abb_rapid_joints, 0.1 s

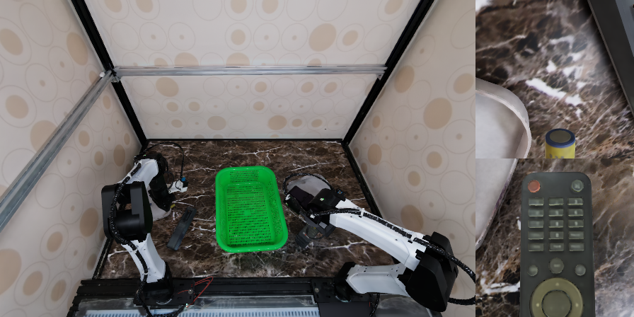R joints 42 74 56 -73 35 93, 209 -245 152, 38 -43 -82, -76 -64 -1, 73. L joints 8 107 77 -71 0 54, 290 345 76, -18 -2 -98, -71 -68 15, 9. Camera -129 65 881, 65 -1 -76, -1 -100 1
T_ROB_R: MoveAbsJ [42.5,73.5,56.0,-73.2,35.1,92.9], vmax, fine, tool0;
T_ROB_R: g_MoveTo 73.1;
T_ROB_L: MoveAbsJ [7.9,106.6,77.0,-71.0,-0.3,54.4], vmax, fine, tool0;
T_ROB_L: g_MoveTo 9.1;

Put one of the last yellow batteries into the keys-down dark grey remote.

T_ROB_L: MoveAbsJ [0.8,103.7,75.1,-73.9,-2.3,31.5], vmax, fine, tool0;
T_ROB_L: g_MoveTo 0.0;
